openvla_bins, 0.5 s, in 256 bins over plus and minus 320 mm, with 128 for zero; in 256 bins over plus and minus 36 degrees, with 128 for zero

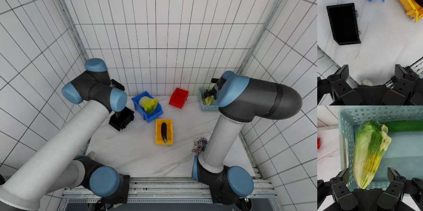R 425 -62 1083, -5 43 90, 99 11 0, 72. L -254 31 738, -2 67 74, 76 49 -42, 85. Camera 898, -1 -65 -76

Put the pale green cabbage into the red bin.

129 133 138 129 137 140 217 128 128 128 128 128 128 255
